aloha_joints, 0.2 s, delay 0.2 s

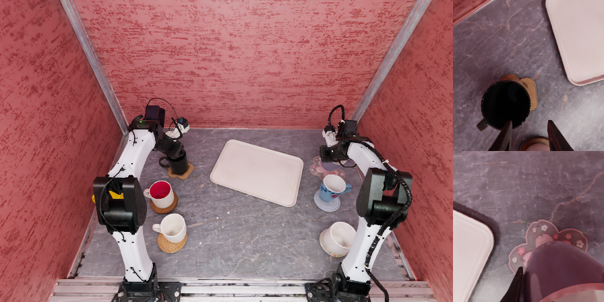R joints -10 119 95 -39 -8 -12, 504 -367 93, 48 4 -88, 8 -100 0, 12. L joints -1 112 104 -57 17 31, 466 249 169, 39 -29 -87, -58 -81 2, 39. Camera -119 62 883, 63 0 -77, 0 -100 1
[-0.010, 1.955, 1.816, -1.002, 0.297, 0.536, 0.41, -0.168, 2.070, 1.663, -0.672, -0.139, -0.213, 0.12]

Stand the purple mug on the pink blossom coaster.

[-0.010, 1.955, 1.816, -1.002, 0.297, 0.536, 0.42, -0.176, 2.071, 1.553, -0.551, -0.139, -0.204, 0.00]
